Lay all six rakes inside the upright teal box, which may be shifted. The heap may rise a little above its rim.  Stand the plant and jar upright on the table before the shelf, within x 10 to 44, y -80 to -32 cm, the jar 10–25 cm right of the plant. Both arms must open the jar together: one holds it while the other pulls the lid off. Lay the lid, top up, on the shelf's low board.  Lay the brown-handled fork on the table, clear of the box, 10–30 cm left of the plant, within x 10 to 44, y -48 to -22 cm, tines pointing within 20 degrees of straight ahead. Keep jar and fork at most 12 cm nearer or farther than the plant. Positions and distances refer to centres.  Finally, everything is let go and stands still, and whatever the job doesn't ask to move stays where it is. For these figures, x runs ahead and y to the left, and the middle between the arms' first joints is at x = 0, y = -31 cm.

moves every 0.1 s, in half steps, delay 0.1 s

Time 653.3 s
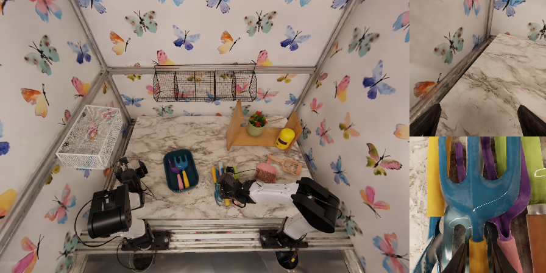C552 R525725336478587544598520510020 L400704362457530586589500545094

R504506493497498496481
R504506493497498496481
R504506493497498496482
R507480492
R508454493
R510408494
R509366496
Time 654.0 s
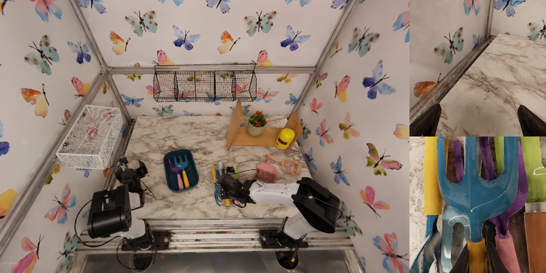C552 R527724334481589541598517510019 L400704362457530586589500545094

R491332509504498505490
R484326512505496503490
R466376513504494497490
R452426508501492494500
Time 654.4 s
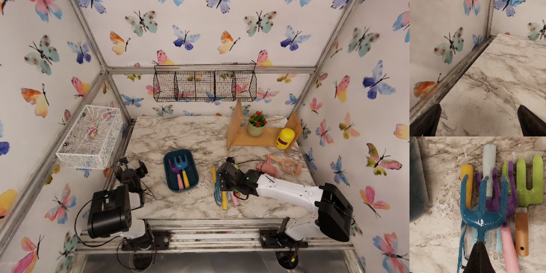C552 R522702338476587544597521511001 L400704362457530586589500545094

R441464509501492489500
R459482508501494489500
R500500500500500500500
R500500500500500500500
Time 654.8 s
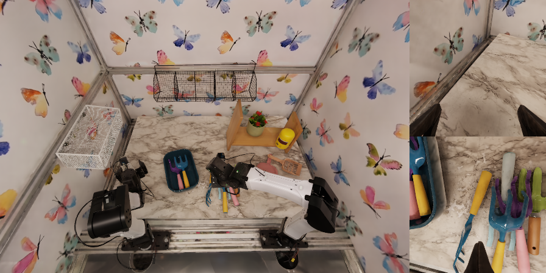C552 R514699338478589540597517515000 L400704362457530586589500545094

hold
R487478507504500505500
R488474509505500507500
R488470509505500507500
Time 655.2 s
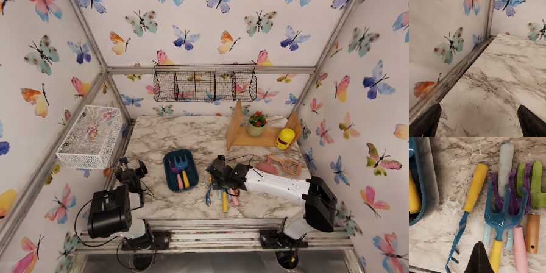C552 R515703337481590538598515515000 L400704362457530586589500545094

R488470509505500507500
R500482496508506502536
R514494483509512496536
R518498480508512493523
